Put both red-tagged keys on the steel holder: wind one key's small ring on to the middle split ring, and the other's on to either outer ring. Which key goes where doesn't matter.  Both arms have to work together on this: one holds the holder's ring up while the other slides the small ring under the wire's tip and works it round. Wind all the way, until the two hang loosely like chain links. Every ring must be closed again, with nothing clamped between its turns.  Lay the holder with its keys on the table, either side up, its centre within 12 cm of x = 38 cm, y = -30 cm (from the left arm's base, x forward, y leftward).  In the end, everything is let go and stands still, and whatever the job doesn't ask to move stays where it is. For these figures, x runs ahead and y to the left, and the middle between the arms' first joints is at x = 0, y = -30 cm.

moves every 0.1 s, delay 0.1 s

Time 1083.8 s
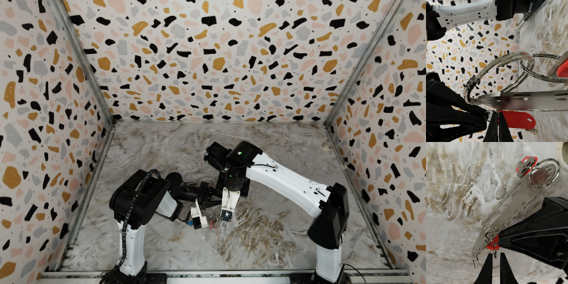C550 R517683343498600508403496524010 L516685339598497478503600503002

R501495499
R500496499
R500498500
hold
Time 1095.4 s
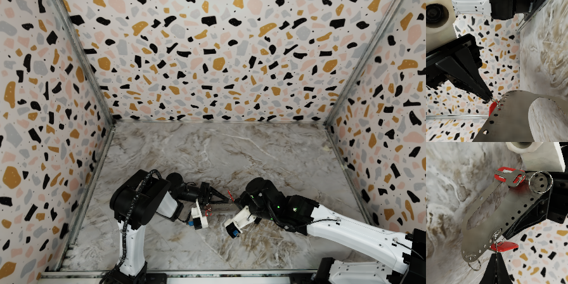C550 R522683338452573548440432542002 L516685338598497478504600504002

R502503501
R502503501
R502503501
R502503501
R502503500
R502503501
R502503501
R502503501
R502503500
R502503500
R502503501
R502502501
R502502501
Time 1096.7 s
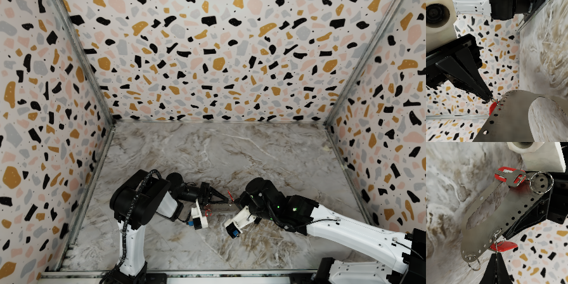C550 R522683338452573548439433542002 L516685338597497478504600504002

R502502500
R502501500
R502501500
R503501502500505499500
R505501503500510500500
R506501503500516500500
R506501502501522501500
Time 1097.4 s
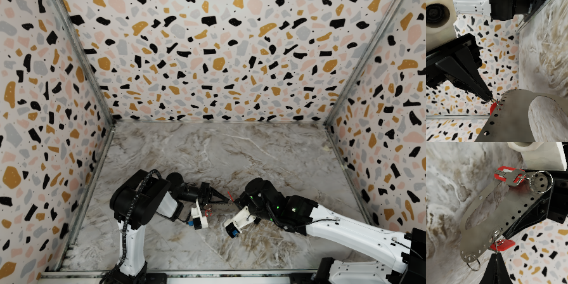C550 R522683338454573550442433545002 L516685338597497478503600503002

R506500501501526501500
R506499501502530502500
R505498500501530502500 L500498500
R504498499501530503500 L500497500
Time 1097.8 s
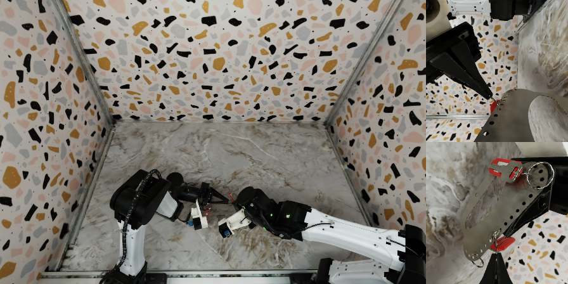C550 R522684337467572561453432555002 L516686338597498478503600501002

R502497499501526503500 L500497500
R500497499501523503500 L500497500
R500497499501516503500 L500496500503500499500
R498497499501511503500 L500496500503500499500
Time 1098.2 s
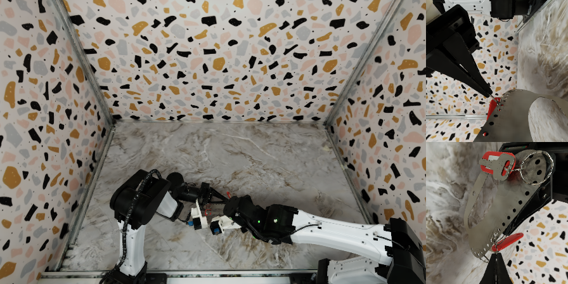C550 R522684336480572567464431563002 L516686338597498478502600501002

R495497498500506503500 L500497500503500499500
R495496499500504503500 L500496500
R495496499500503503500 L500496500
R495496499500502504500 L500497500
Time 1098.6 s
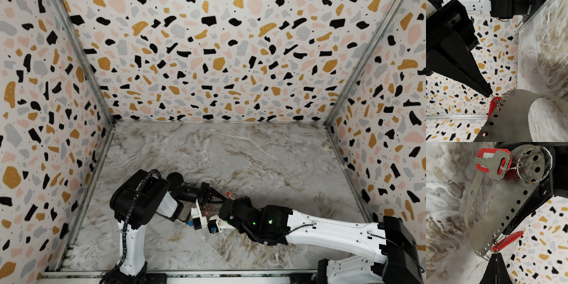C550 R522684336483571568467431564002 L516686338597498478503600502002

R495496499500501503500 L500497500
R495496499499501503500 L500497500
R495496499499501503500 L500497500
R495496499500501503500 L500497500
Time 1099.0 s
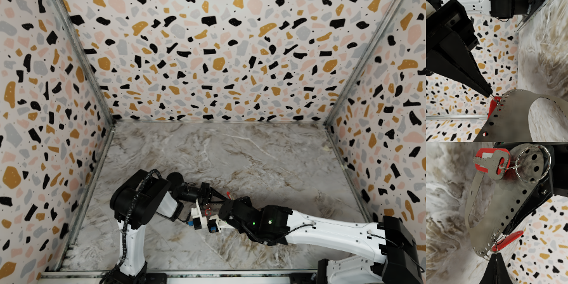C550 R522684336483571568468431565002 L516686338597498478503600503002

R495497499 L500497500
R496498499 L500498500
R496499499
R497499499
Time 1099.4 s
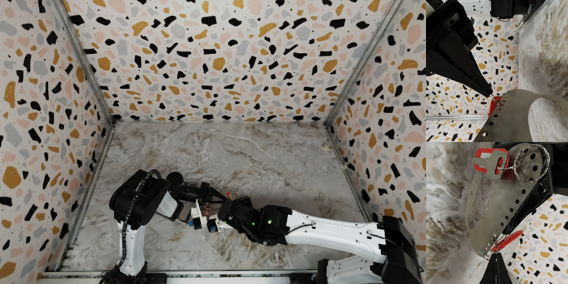C550 R522683336484571569470430565002 L516685338597498477503600503002

R497499500
R497499500
R497499500
R497499500
R497499500
R497499500
R497499500
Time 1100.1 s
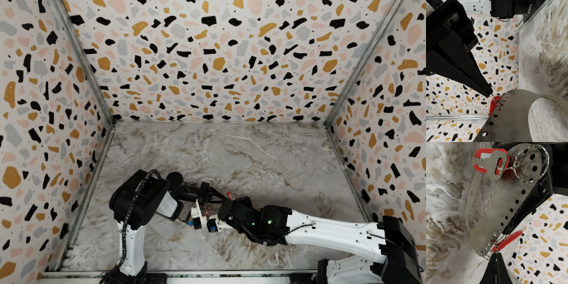C550 R521683336484571569470430565002 L516685338597498477503600503002

R498499500
hold
hold
hold
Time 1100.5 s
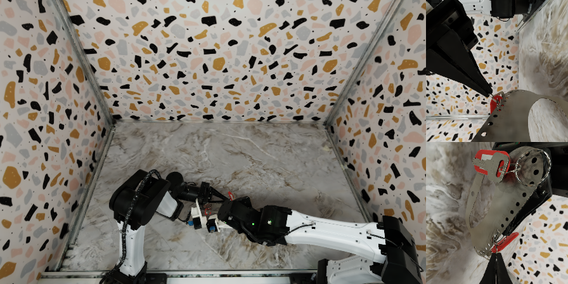C550 R521683336483571569470430565002 L516685338597498478503600503002

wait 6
R500501499498501501500
R501502498496502501500
R501502497493504503500
R500502497490507505500
R500502496487510508500
R499502496486512510500
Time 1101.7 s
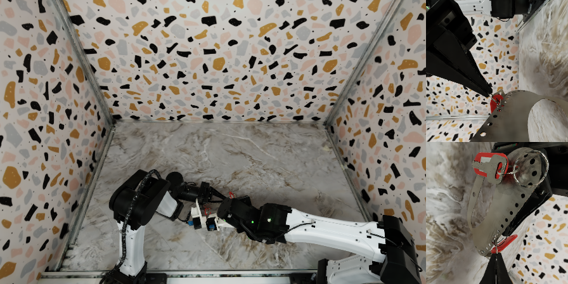C550 R521683335483574565475433570002 L516685338597498477503600504002

R498502496485513513500
R497501497485514514500
R496500498486514515500
R496500498487514515500
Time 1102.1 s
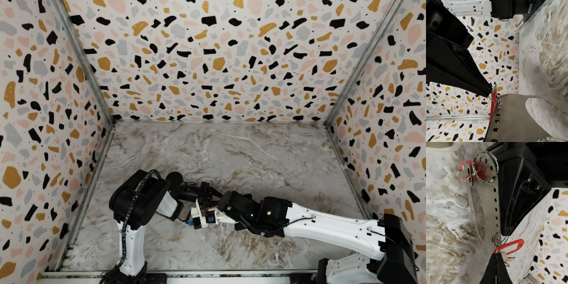C550 R520683335482580557491441580002 L516685338597498477503600504002

R496499499490513514500
R497499500491512513500
R498499500494509510500
R499499501496507508500
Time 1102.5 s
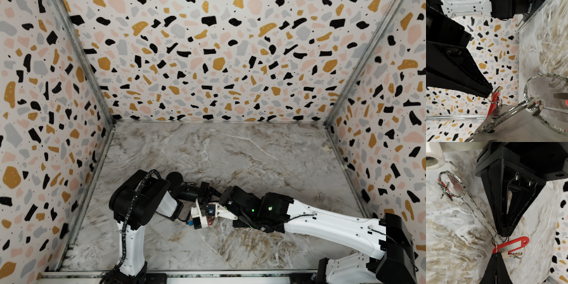C550 R520683335479582553505447584002 L516685338597498478503600503002

R500498501497505506500
R500498501498504505500
R500498500498503504500
R500498501499503504500
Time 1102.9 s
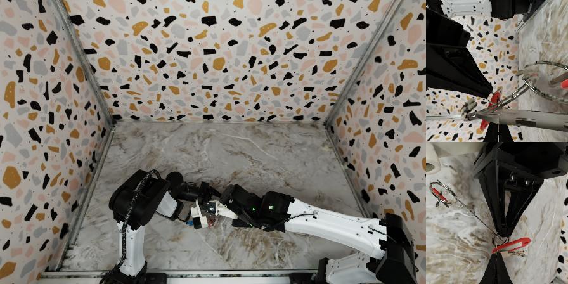C550 R520683335478582552508448585002 L516685338597498478503600503002

R500498501499503503500
R500498501499502503500
hold
hold
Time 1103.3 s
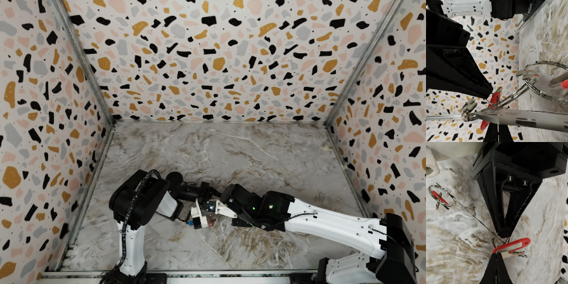C550 R520683335477583551511450586002 L516685338597498478503600503002

hold
hold
hold
hold
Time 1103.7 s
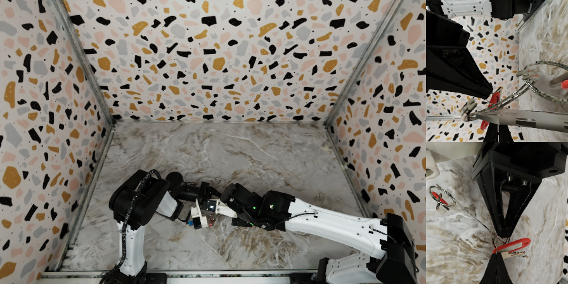C550 R520683335477583551511450586002 L516685338597498478503600504002

hold
hold
hold
R503500500500504499500
R504501500499507499500
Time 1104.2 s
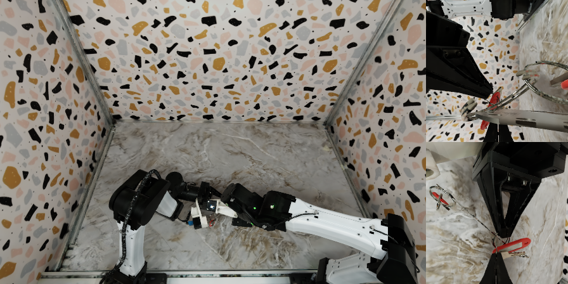C550 R520683335477583551512450586002 L516685338597497478504600505002

R505502499498513499500
R506502498496518499500
R506502498495524498500
R504503498494528498500
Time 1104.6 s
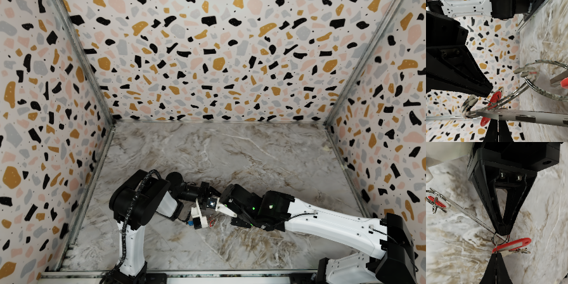C550 R520683334483584551527454585002 L516685338597497478504600505002

R504503498493533499500
R504502498492535500500
R503502498492537501500 L499502499
R502502498492538501500 L499502499
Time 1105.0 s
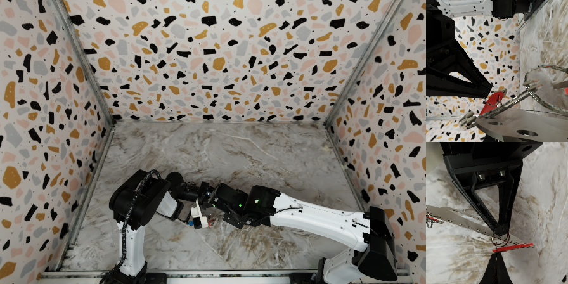C550 R519683334495588548550461577002 L516685338597497478504600505002

R501502499493537502500 L500502499
R499502499494536503500 L500502499
R498502499495533504500 L500502499
R498502500495531505500 L499503499
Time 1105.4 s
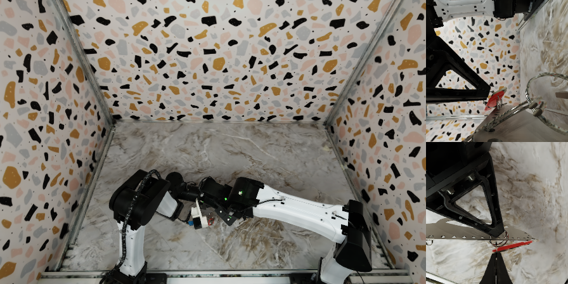C550 R518682334507591542575468558002 L516685338597497478504600506002

R498502502496526505500 L500502499
R497502503497522504500 L500503500
R496502504498515502500 L500503500
R495501505500510501500 L500503500
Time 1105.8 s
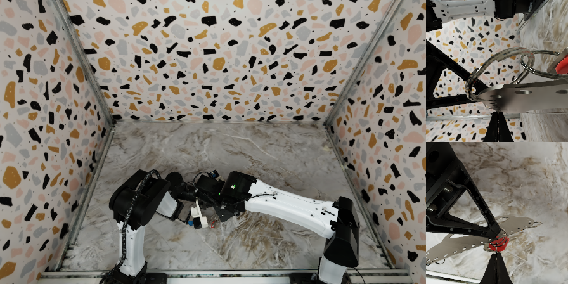C550 R518682334511593536587474541002 L516684338597497478504600506002

R495501504500506501500 L500503500
R495502504501504500500 L500503500
R496502505 L500503500
R496502505 L500503500
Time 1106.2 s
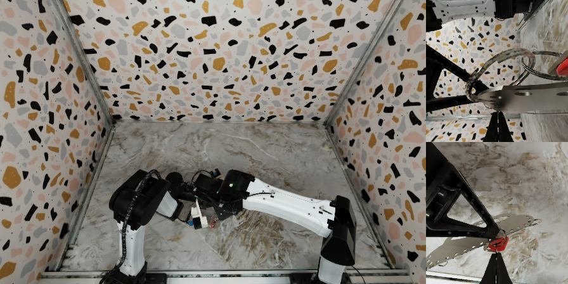C550 R518682334511593535589475538002 L516684338597497478504600506002

R496502505 L500503500
R496501505 L500503500
R496501504 L500503500
R496501504 L500502499
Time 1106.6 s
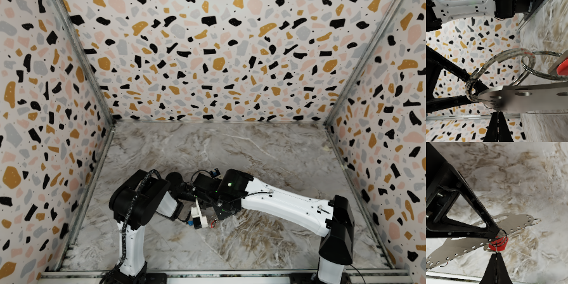C550 R518682334513593535589474537002 L516685338598497478504600505002

R497501504 L500502499
R497500503
R497499503
R497499503
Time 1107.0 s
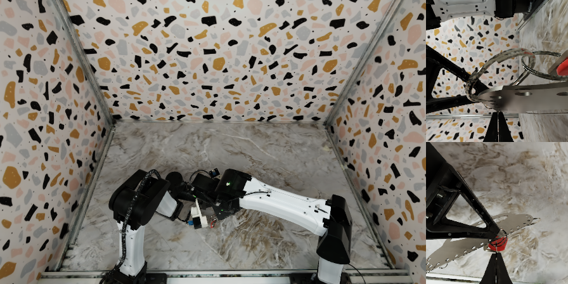C550 R517683335514593535589473537002 L516685339598498478503600504002

R497499503
R498499502
R498499502
R498499501
R499499501
R499499501
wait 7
R498500501501498501500
R498500501500497501500
R497500501500494501500
R497499501500492500500
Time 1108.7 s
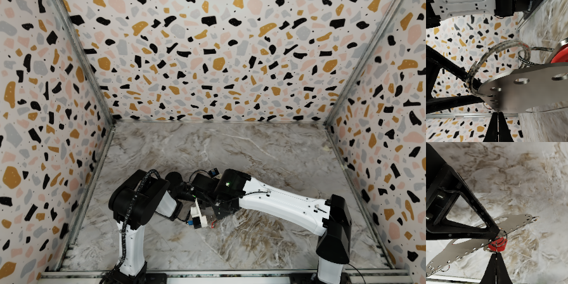C550 R517683335513593536589473537002 L515685339598498479503600504002

R496499500500489500500
R496499500499488501500 L501499498
R496499499499487501500 L501499498
R495499499499487502500 L501499498
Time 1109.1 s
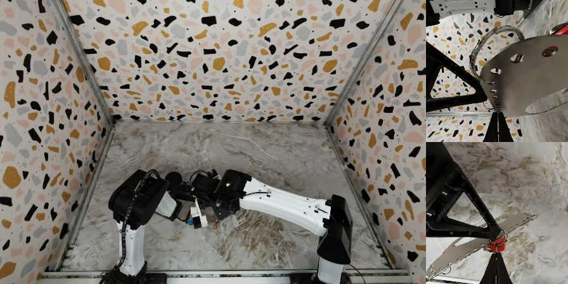C550 R517683335512592537585471544002 L515685339598498480503600503002

R495499499499488502500 L501499498
R494499499498489502500 L501499498
R495499499498491502500 L501499498
R495499499498493503500 L501499498
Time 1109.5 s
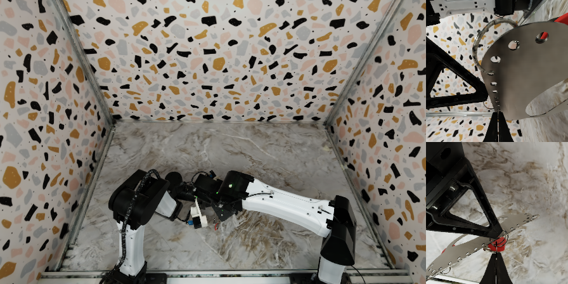C550 R517683335511592537580470551002 L515685339598498480503600503002

R495499499498495504500 L501499498
R495499499498497504500 L501499498
R494499499498497504500 L501499498
R494499498499498504500
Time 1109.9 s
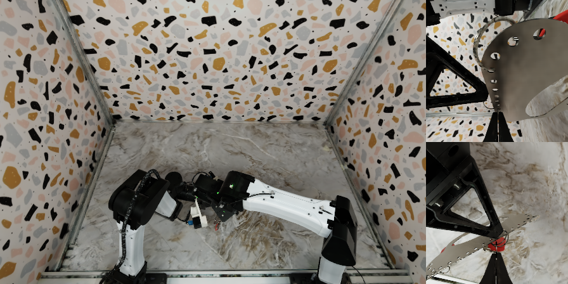C550 R517683335510592538579470554002 L515685339598498480503600503002

R494499498499498504500
R494499498499499504500
R495499499499499504500
R495499500499499504500
R496499499498502504500
R497499498498506505500
R497499498497512505500
R498499497497517505500
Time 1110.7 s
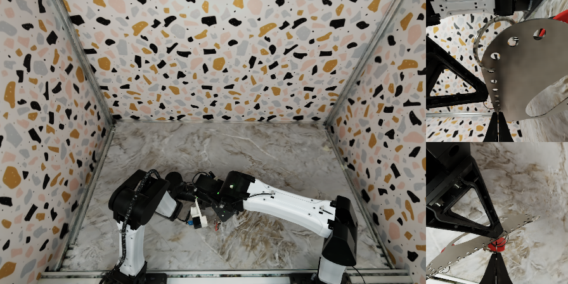C550 R517683335510592537580471552002 L515685339598498479503600503002

R498499497496524506500
R497499498496528506500
R497500499496532506500 L500500502
R497500500497535506500 L500500503
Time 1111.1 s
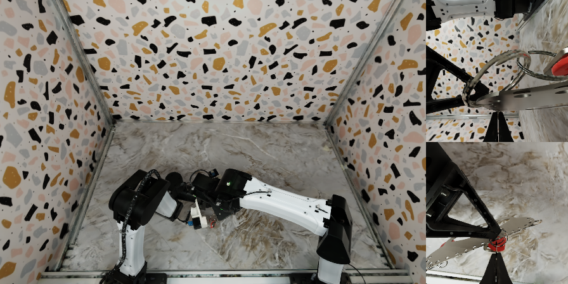C550 R517683334515594531592475531002 L516685338598497478504600504002

R497499500497536507500 L500500503
R496499501498536507500 L500500503
R496499501498534508500 L500501502
R496500502498532507500 L500501502
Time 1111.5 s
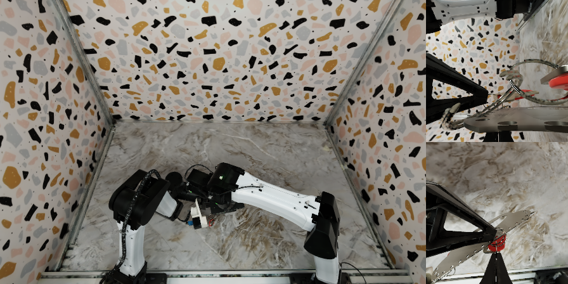C550 R516683334519595525598479505002 L516685338597497478504600505002

R496500502499527507500 L500501502
R496500503499523506500 L499501502
R497499503500517504500
R497499503500512503500
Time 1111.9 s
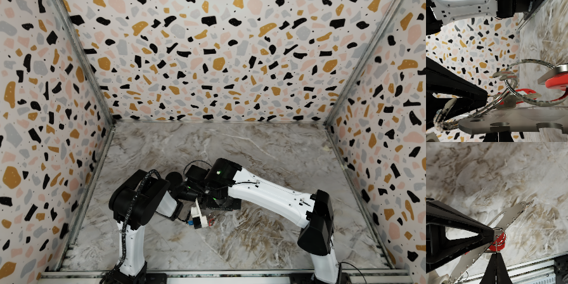C550 R516683334519596521597485482002 L516685339598497478504600504002

R497499503500507502500
R498499503500505502500
R498499503500504501500
R498499503500503501500
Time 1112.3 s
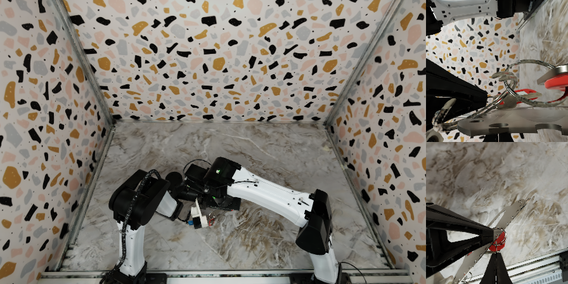C550 R515683334519596520597485479002 L516685339598497479504600504002

R498499503
R499499502
R499499502
hold
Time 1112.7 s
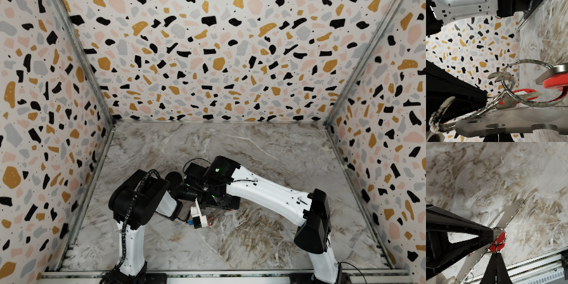C550 R515683335519596519596486477002 L516685339598497479504600504002

hold
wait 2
R499500501501501501500
R499500501501503501500
R499502501501505501500
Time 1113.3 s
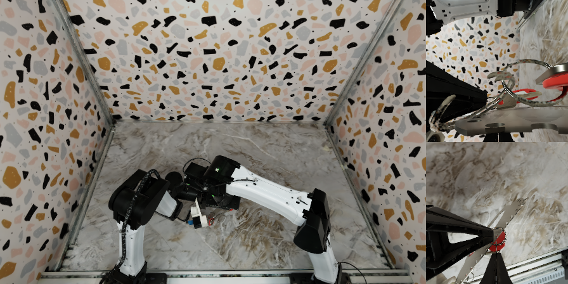C550 R515683335519596519596486475002 L516685339598497479504600504002

R499503501501506501500
R499503501501505501500
R500503501500504500500
R500503501
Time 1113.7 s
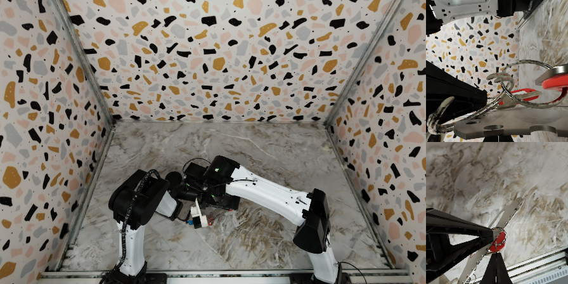C550 R515683335519596519595487471002 L516685339598498479503600504002

R500503501
R500502501
R500502501
R500502501
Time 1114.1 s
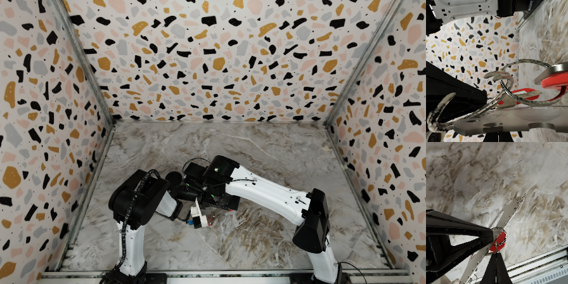C550 R515683335519596518594487470002 L516685339598498479503600503002

R500502501
R500502500
R500502501
R500503501
R500503501
R500504501
R500504500
R500504501
R500504500
R500504501
R500504501
R500504501
R500504501
R500504501
R500504500
R500504501500496500500
R499504501500494500500
R500504501500489500500
R500503501500485500500
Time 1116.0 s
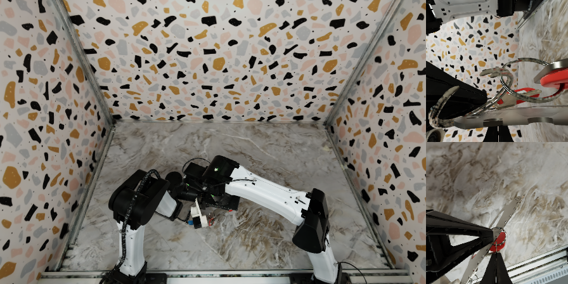C550 R515684335519596519595486473002 L515686339598498480502600501002

R502502500500483500500 L501497499
R503500500500483499500 L501496499503501498500
R503500499500486499500 L501496499503501498500
R504500499500488499500 L501496499503501498500
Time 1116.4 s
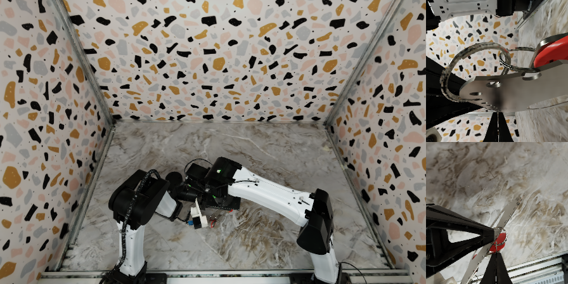C550 R515684335517597520598486483002 L515686339598498480502600501002

R504500499500491499500 L501496499503501498500
R504500499501493499500 L501496499504501498500
R504499499501495499500 L501495499504501498500
R504499499501496499500 L501495499504501498500
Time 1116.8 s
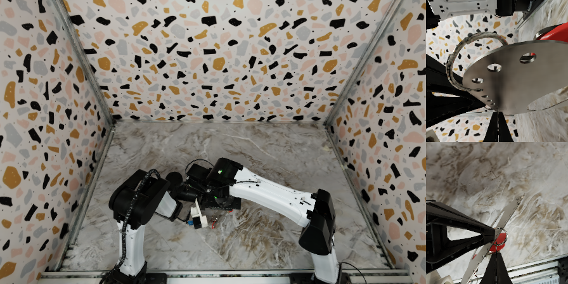C550 R515684335516597520598486487002 L515687339598498480502600500002

R504498499501496499500 L500494499505501498500
R504498499501496499500 L500494499505501498500
R504499499501496499500 L501494499505501498500
R504499499501496499500 L501494499505501498500
R504498499501496499500 L501494499505501498500
R504498499501496499500 L501494499505501498500
R506499498501496499500 L500495499505501498500
R507499498501496499500 L500494499505501498500
R507498498501496499500 L501494499505501498500
R508498498500497499500 L501495499505501498500
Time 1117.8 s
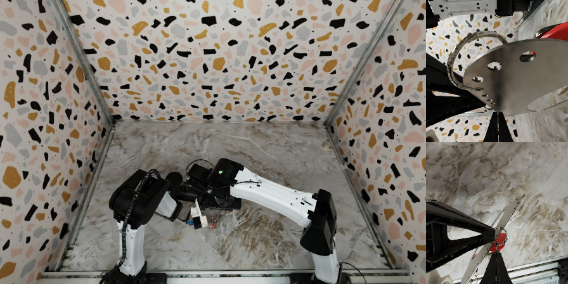C550 R515684335515597521598487488002 L515687339598498480502600499002

R508498498500497498500 L501495499505501498500
R508499497500497498500 L500495499504501498500
R507499497500497498500 L500495499504501498500
R507499497500497498500 L500495499504501498500
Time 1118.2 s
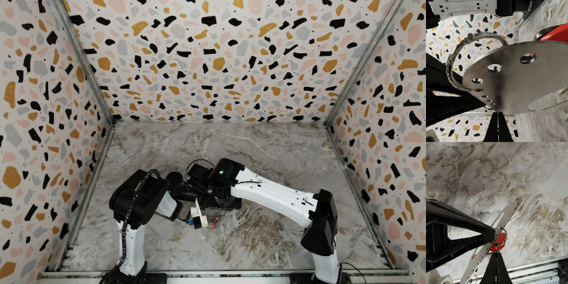C550 R515684335515597521598487488002 L516686339598498480502600500002

R507499497500497498500 L500495499504501498500
R507500497500497498500 L500496499504500498500
R507500497500497498500 L500496499504500498500
R507500497500497498500 L500496499504500498500
R507499497500497498514 L500496499504500498500
R507497498500497497509 L500496499504500498500
R507497497499497497505 L499496499504500498500
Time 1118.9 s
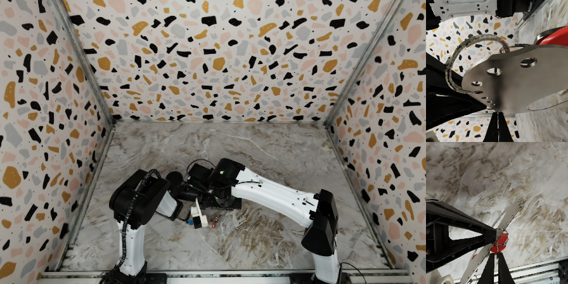C550 R515684336514597522599488488013 L516686338597498476503600502002

R509496495498497496500 L498498504502497499500
R510492494498498496500 L498498506502496499500
R512488494498498496500 L498499506501496499500
R513484494498499496500 L498499506501496499500
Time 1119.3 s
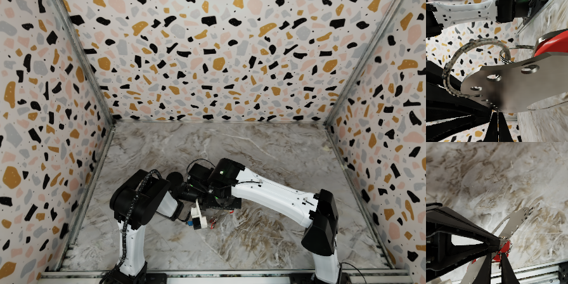C550 R515684336514596522599488489012 L516685337597498476503600503002

R513481494498499496500 L499499505501496499500
R513482493498498496500 L499500505500497500500
R513486491497498496500 L499501504
R518492488496498493500 L499501504
